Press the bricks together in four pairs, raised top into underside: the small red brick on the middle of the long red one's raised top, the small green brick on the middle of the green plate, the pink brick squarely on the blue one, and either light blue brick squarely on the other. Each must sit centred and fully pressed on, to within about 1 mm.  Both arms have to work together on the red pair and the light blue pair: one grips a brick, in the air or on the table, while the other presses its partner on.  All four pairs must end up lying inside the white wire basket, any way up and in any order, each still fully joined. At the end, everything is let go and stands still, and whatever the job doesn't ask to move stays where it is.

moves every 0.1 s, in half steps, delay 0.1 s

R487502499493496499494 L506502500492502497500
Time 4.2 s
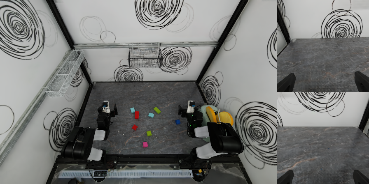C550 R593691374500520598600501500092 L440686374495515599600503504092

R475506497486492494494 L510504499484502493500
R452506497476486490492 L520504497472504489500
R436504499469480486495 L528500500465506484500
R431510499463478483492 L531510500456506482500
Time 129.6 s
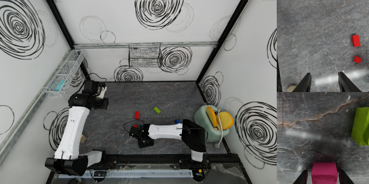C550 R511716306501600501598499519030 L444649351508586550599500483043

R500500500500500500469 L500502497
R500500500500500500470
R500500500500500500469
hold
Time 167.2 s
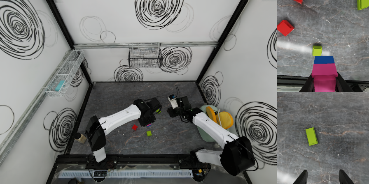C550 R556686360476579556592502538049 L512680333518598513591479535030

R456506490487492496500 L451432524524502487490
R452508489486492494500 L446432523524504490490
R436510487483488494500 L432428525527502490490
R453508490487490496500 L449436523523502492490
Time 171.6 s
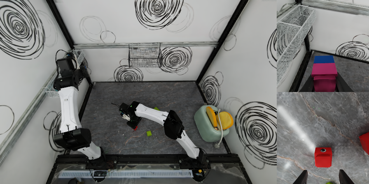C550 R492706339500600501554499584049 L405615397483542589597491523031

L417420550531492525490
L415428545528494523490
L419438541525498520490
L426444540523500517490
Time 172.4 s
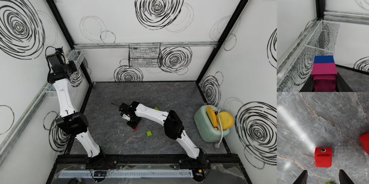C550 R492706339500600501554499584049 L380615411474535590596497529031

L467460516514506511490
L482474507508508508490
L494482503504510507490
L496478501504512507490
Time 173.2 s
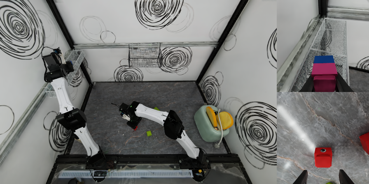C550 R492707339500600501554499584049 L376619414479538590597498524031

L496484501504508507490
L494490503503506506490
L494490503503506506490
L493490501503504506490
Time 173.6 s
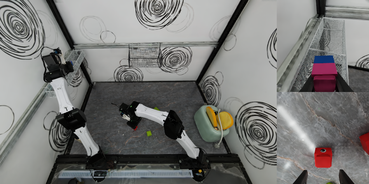C550 R492707339500600501554499584049 L376620414481538590598498522030

L493490501503504506490
L493490501504502504490
L493490501504502504490
L493490501504502504490
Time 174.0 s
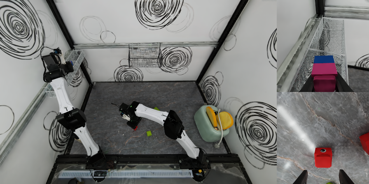C550 R492707339500600501554499584049 L376620414482538590598498521030

L493490501504502504490
L493490501504500504490
L493492501
L496490501
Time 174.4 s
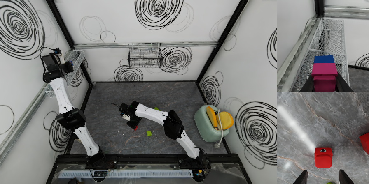C550 R492707339500600501554499584049 L375620414482538591598499520030

L497492503
L499492501
L499492501
L500492500
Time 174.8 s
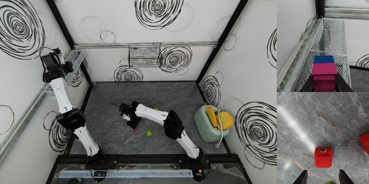C550 R492707339500600501554499584049 L375619415482537591598499520030

L501492499
L501494499
L501494499
L503494497
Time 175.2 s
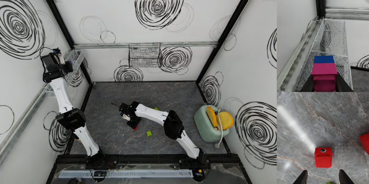C550 R492707339500600501554499584049 L374619415481537591598500520030

L503494497
L503494497
R500514500 L503494497500500500515
R499530499500498500500 L503494497500500500515
R497538500 L503494497500500500513
R493538501 L503496497
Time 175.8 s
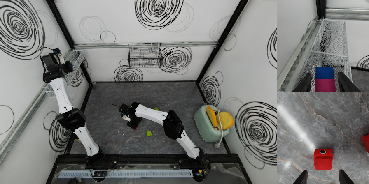C550 R493710338502600500554499584049 L374619415481537591598500520044

R490532504 L504474484507496501500
R492530503 L504452473514492503500
R492522503 L520438452516490504500
R493514501 L535422436520490506500
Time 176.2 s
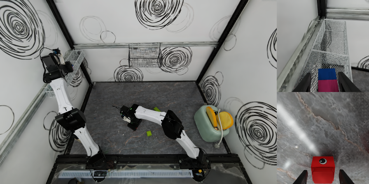C550 R492715338501600500554499584049 L374619412479536591597500523044

R493510501 L544414431523490506500
R494506500 L552422431520494506500
R497506500 L559440435516496504500
R497506500 L564464436510498501500
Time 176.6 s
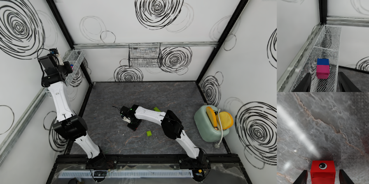C550 R492715339500600501554499584049 L382609401475529592597501526044

R499506499 L545480458
R499506499 L545488458503500497500
R499504499 L551494455500502494500
R499504499 L565506443494504492500
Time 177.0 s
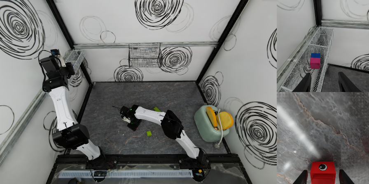C550 R492716339500600501554499584049 L389607394475528593597500526044

L551500455496504493500
L531498469
L511506486
L506518497494500494500
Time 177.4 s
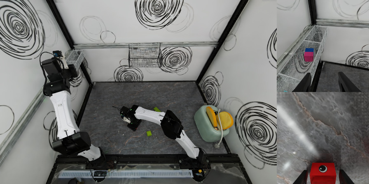C550 R492716339500600501554499584049 L396604388478528593597499524044

L504518499494500494500
L504516499496500496500
L503514500
R499498499500500500460 L525518480493502493500
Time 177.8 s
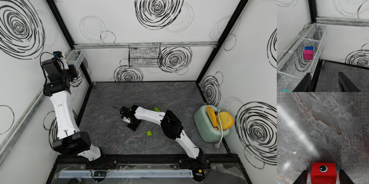C550 R492716339500600501554499584049 L396607388478531593597498524044

R500498500500500500460 L549516462490506490500
R500500500500500500468 L569514445487510487500
R500500500500500500469 L554500455493506493500
R500500500500500500469 L554506455490508490500
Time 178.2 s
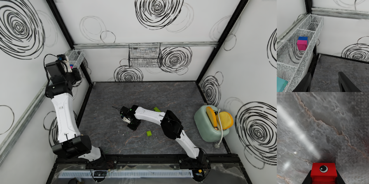C550 R491716339500600501553499585031 L403609382482537591598494521044

R500500500500500500469 L558522456484508487500
L566538450479510484500
L551530460483508489500
R500484500500500503490 L549526456484506490500
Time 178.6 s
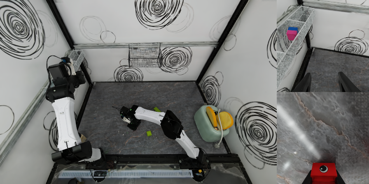C550 R491716339500600501553499585031 L413612376489544589598490517044

R501468501499502504490 L557526455482508490500
R503454500499502507490 L569534448479510487500
R503454503500502506490 L549524459483506492500
R501444504500506517490 L545526458483504492505
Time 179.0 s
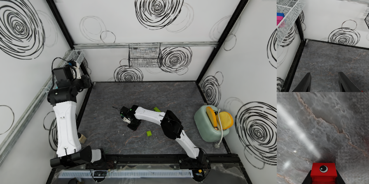C550 R492716338501600500553500585031 L423616370497552585598486512044

R504434507499510527490 L551532458480504492505
R504426507497512537490 L564540453476508490500
R500424517499514544490 L569548450473508490500
R493430521501514547490 L565552452473506490500
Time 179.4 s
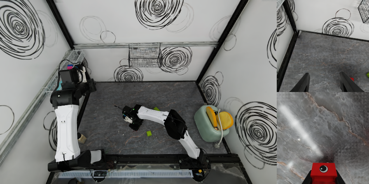C550 R495712337492600497556507583031 L432620364503560580598483509048

R490438518501512547490 L562558455472506492500
R490442516501512547490 L561562462470504493500
R489440517503512548490 L558564467472504494500
R489436520503512551490 L557566472472504494500
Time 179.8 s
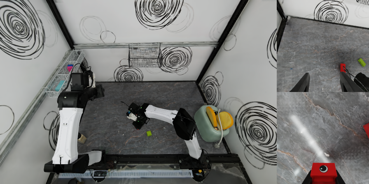C550 R498708337477597495558517580031 L445629358511571570598480505048

R489434523506510551490 L551568477473502496500
R489436523507510552490 L551566483475502497500
R490436524507510552490 L551570486473502499500
R492436523507508552490 L548574494473502499500
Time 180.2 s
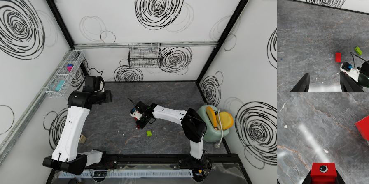C550 R500705338460592497558528577031 L454639354516579559598478503048

R492436525510506552490 L547580501473502501500
R493436524511506554490 L547582507472504503500
R487440521511504542490 L531554508483502503500
R489438523511502542490 L530552516484502501500
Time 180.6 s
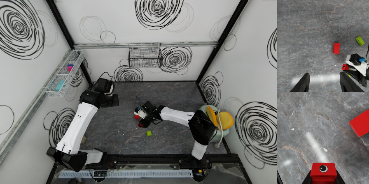C550 R503703339446584499555536575031 L462652354517587546598480503048

R492438525514502545490 L533558516486502503500
R504440524514502548490 L542574520482504504500
R500442523514502540490 L533560516486504503500
R493436524516500541490 L530558518486502503500
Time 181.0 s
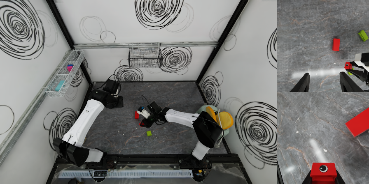C550 R506702340435576502551542575031 L468661355516592537598482502048

R496434524518498544490 L533558518486504503500
R507438524518498547490 L542572520482506504500
R503440523517498540490 L534562514484506504500
R500436523521496541490 L535564513483504506500
